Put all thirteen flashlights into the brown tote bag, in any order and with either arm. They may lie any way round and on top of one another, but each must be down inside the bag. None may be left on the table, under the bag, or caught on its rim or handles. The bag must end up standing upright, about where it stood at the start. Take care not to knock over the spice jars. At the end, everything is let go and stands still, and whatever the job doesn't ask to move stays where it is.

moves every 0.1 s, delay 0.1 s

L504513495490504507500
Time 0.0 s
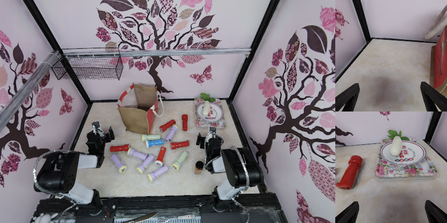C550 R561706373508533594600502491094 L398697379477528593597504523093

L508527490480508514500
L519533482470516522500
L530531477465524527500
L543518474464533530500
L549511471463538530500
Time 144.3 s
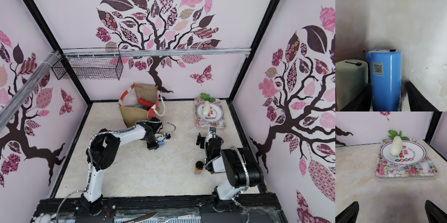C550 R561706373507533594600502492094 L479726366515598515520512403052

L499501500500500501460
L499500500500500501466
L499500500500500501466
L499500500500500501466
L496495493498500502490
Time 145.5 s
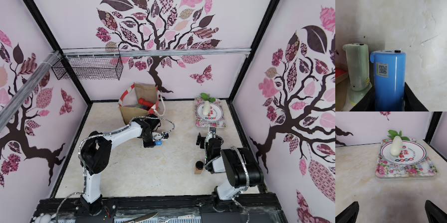C550 R561706373507533594600502492094 L476706363514597517512516402035

L496389515523516493490
L492393519524515493490
L490396529527514493490
L489395536530513492490
L489402550532510490490
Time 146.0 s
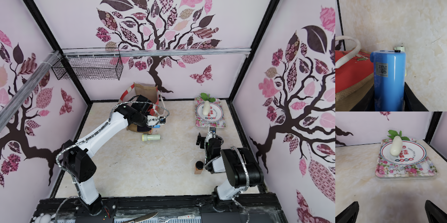C550 R561706373507533594600502492094 L474670375527587541501542409035

L489409560533508489490
L490431573530506489490
L494451584527504489490
L495476588521502488490
L495488587518500487490
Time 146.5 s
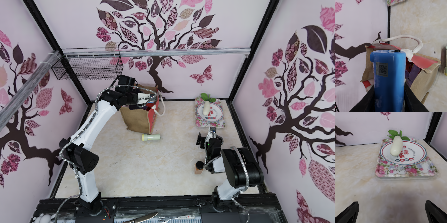C550 R561706373507533594600502492094 L466652404534569564507566425035

L493506574513500487490
L492517563508501489490
L492535541501505493490
L492546527496508496490
L491548513493510499490
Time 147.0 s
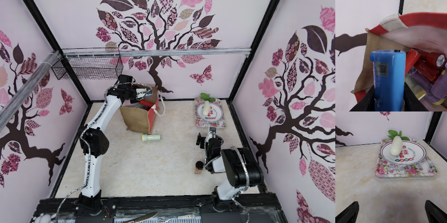C550 R561706373507533594600502492094 L458672426536568564514563424035

L491547507492510500490
L494537504494509500490
L498526504496508499490
L504513505499506498490
L509507508501506497490
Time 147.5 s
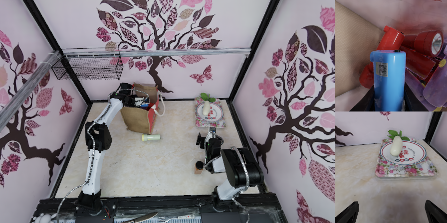C550 R561706373507533594600502492094 L452697429536579550509550414035

L511508505501505497490
L512512503499505497490
L510510499498504497490
L510509497498504497490
L509509494497504498490
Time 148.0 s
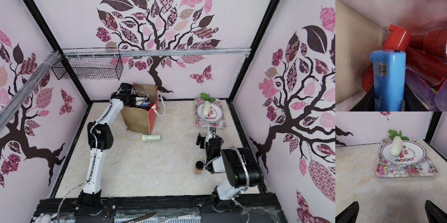C550 R561706373507533594600502492094 L453698432537577552508553415035

L509509494497504498490
L509508494496504498490
L509509494496504498490
L508508494496503498490
L505508492496502498490
L504508492496502498490
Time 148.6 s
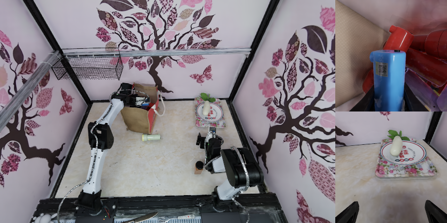C550 R561706373507533594600502492094 L453698433539576552507553416035

L504508493496501499490
L503506492496500499490
L503506492495500499490
L502506492495500499490
L502506491495500500490
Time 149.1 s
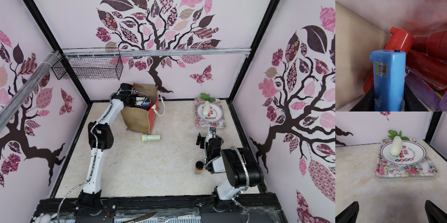C550 R561706373507533594600502492094 L454699433540575552507554416035

L502506492495500500490
L501504494496500500490
L501500499
hold
hold
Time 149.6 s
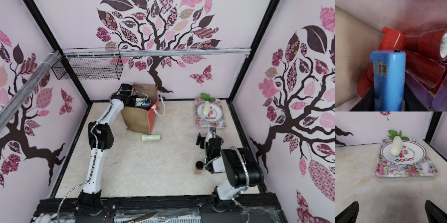C550 R561706373507533594600502492094 L454700431541577548506551414035

hold
L501492501502499500526
L501485501503499500526
L501485502503500500523
L499478510508500500500
L496470513511500500500
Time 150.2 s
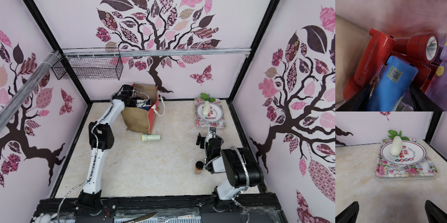C550 R561706373507533594600502492094 L455703427541581543507544410059

L494464513513500500500
L491446514517497501500
L488427515522495501500
L492401516528494502500
L496376520536492503500
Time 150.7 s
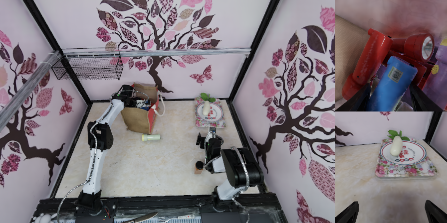C550 R561706373507533594600502492094 L454701426540581543508543410059

L506362517540493505500
L512361508540494505500
L519376490532494505500
L522391475524493504500
L524412458515493504500
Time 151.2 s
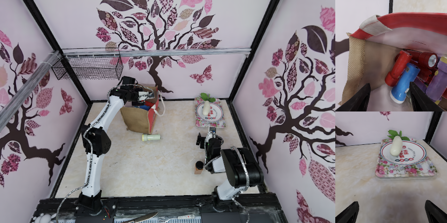C550 R561706373507533594600502492094 L465669421536571561506563423059

L524428446508494505500
L522450441503496508500
L519467442500497511500
L514490448496498514500
L510506454494498517500
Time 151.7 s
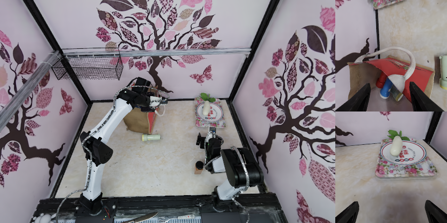C550 R561706373507533594600502492094 L483665394530582549495552415059

L504519463493496516500
L502532472491493515500
L497547483489488513500
L494557490487485511500
L488559500489483509500
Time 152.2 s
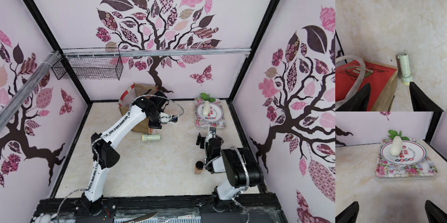C550 R561706373507533594600502492094 L488683376513595527490528405059

L487555508492483506500
L487543516498487504500
L490535520502491502500
L492520523506494500500
L494509525508497498500
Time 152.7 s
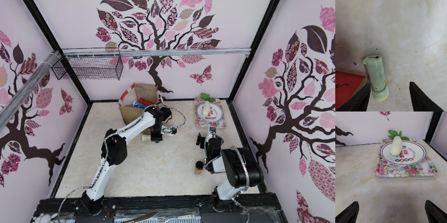C550 R561706373507533594600502492094 L482711369495600503503503400059

L498497526510499497500
L500491526511500496500
L502488526512500496500
L501488525511500496500
L501487525511500496500
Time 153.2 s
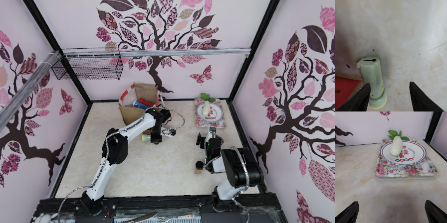C550 R561706373507533594600502492094 L482713369495600503505503400059

L501487525511500496500
L501487523511500497500
L501487519509501498500
L502487512507501498500
L502488507505502499500
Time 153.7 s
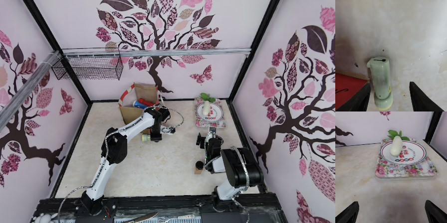C550 R561706373507533594600502492094 L481713374497600507506508400059

L502488505504501499500
L501489503503501499500
L501491501
L501494500
L501498500
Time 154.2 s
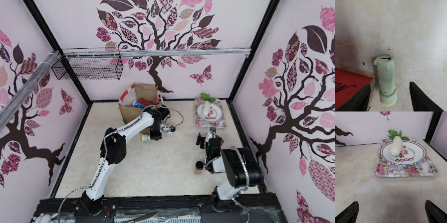C550 R561706373507533594600502492094 L482711375497599512505512401059

L500502499
L500503499
L500503499
L500503499
L500503499
L500503499
L500503499
L500503499
L500503499
L500503499
L498507501501499504500
L496512502504497508500
L494516503507496514500
L493521504509494518500
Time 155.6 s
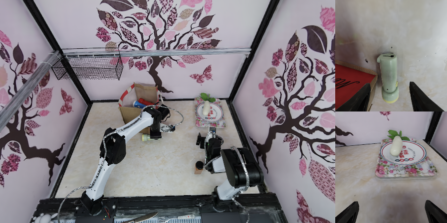C550 R561706373507533594600502492094 L480709377494598516506517402059

L492534504507495516500
L491544507504495513500
L489542510503496508500
L490538510502496505500
L492529507501497503500
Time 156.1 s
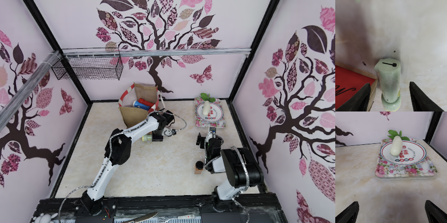C550 R561706373507533594600502492094 L480719378481596522505523403059

L493521506501497502500
L494516503500497502500
L494515500499498503500
L494514499499498503500
L493514499499498503500
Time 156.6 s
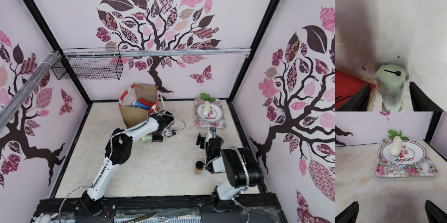C550 R561706373507533594600502492094 L480721379481595524506525403059

L493514499498498503500
L494513499498498503500
L495510499499498502500
L497503500
L498502500
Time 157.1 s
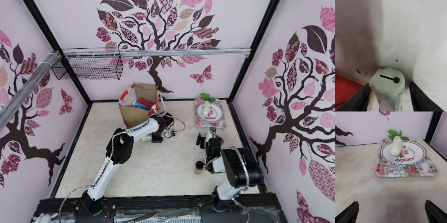C550 R561706373507533594600502492094 L478724379479595522506524403059

L498502500
L498502500500499501460
L498502500500500501460
L498502500499500501460
L499502499499500500466
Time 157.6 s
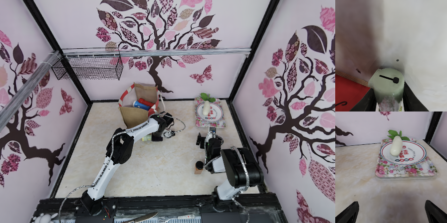C550 R561706373507533594600502492094 L478725379478595522507524403036

L499502499499500501466
L499502499499500501466
L497495493498499501490
L496488488497498501490
L498469484499494498490
L499451479501491496490
L503423479507487490490
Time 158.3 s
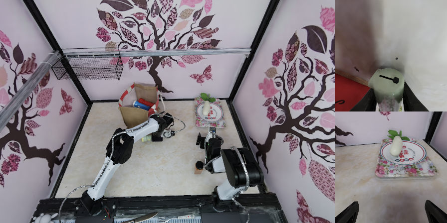C550 R561706373507533594600502492094 L477724378477595521510523403036

L508397484513484483490
L511380489519483475490
L511377491521482471490
L509381495521482468490
L507387499521482467490
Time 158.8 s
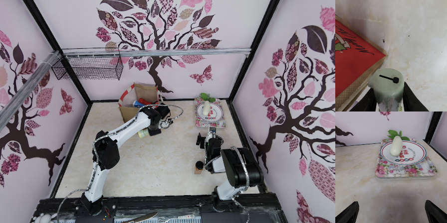C550 R561706373507533594600502492094 L477692375490594533535534413036

L506388509522483464490
L503385517524483461490
L498380530527482456490
L497376539529482452490
L497381551530483448490
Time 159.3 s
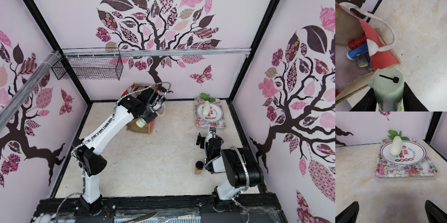C550 R561706373507533594600502492094 L475660382512583554567533434036

L498386559530484446490
L498416562522487449490
L499440563516490452490
L501485563505493459490
L501519560496494464490
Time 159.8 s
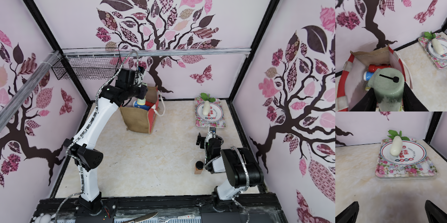C550 R561706373507533594600502492094 L467638407530557576592502462036

L499542549489495471490
L497550538485496475490
L491555515479497483490
L487560498474499490490
L485549483474501495490
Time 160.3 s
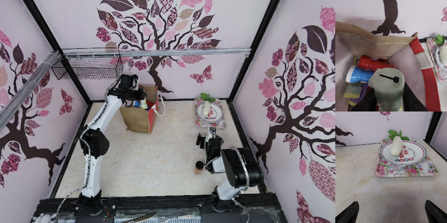C550 R561706373507533594600502492094 L459671423534570562594471481036

L487537476476502498490
L493522478482503498490
L499512484488503498490
L505508492494504497490
L508508498497504497490
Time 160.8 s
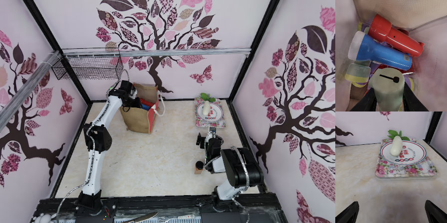C550 R561706373507533594600502492094 L451693417531588537595468495036

L510506502499504497490
L511503503500504497490
L510494503502504497490
L511485502504504496490
L510479503506504496490
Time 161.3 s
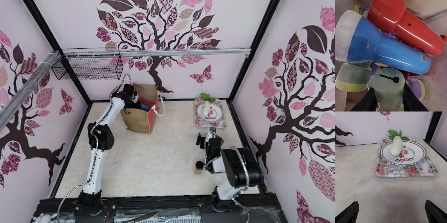C550 R561706373507533594600502492094 L451702417530590530595469497036

L511478503506504496490
L511478503506504496490
L511478503506504496490
L510478503506503496490
L508479504506503497490
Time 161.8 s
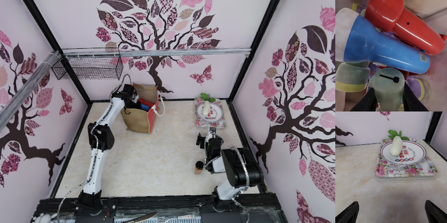C550 R561706373507533594600502492094 L452702417532590530595468496036

L505480504506502498490
L503481503505501499490
L502483503504500499490
L501488502503500499490
L501495500
